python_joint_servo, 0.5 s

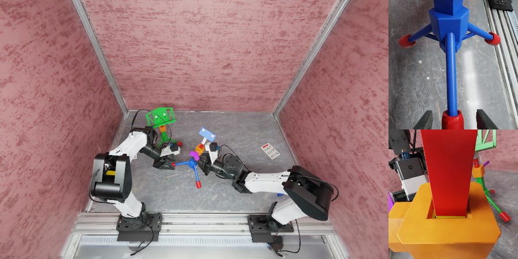R joints 51 89 31 54 -9 19, 250 51 199, 49 87 -9, 81 -49 -32, 20. L joints -4 94 65 -71 48 88, 237 164 145, -18 -72 -67, -98 4 21, 46. Camera -120 75 863, 63 -2 -78, 0 -100 3
right.servo_j([0.896, 1.549, 0.534, 0.941, -0.164, 0.340])
right.gripper.move(0.020)
left.servo_j([-0.076, 1.636, 1.131, -1.248, 0.833, 1.534])
left.gripper.move(0.046)

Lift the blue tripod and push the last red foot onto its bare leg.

right.gripper.move(0.007)
left.servo_j([0.057, 1.671, 1.284, -1.480, 0.785, 1.698])
left.gripper.move(0.047)
